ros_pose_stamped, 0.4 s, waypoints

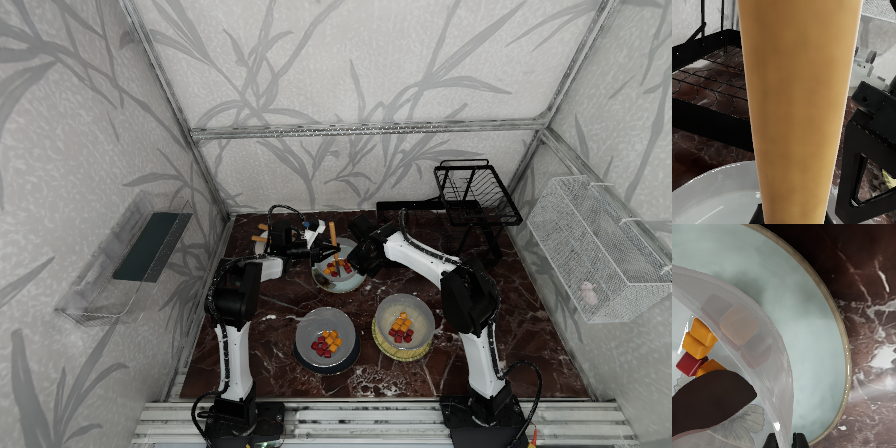R 390 -15 90, 23 26 -94, -60 -72 -35, 7. L 444 52 142, 13 -99 -11, -96 -15 23, 17. Camera -132 36 904, 67 1 -75, -3 -100 -4
right_pose: {position: {x: 0.3900, y: -0.0154, z: 0.0897}, orientation: {x: -0.926, y: 0.334, z: -0.062, w: 0.164}}
right_gripper: {position: 0.0067}
left_pose: {position: {x: 0.4443, y: 0.0522, z: 0.1425}, orientation: {x: 0.613, y: -0.424, z: 0.446, w: 0.495}}
left_gripper: {position: 0.0175}

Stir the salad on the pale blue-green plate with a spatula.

right_pose: {position: {x: 0.3903, y: -0.0152, z: 0.0897}, orientation: {x: -0.926, y: 0.334, z: -0.063, w: 0.165}}
right_gripper: {position: 0.0017}
left_pose: {position: {x: 0.4452, y: 0.0528, z: 0.1455}, orientation: {x: 0.610, y: -0.426, z: 0.450, w: 0.494}}
left_gripper: {position: 0.0000}
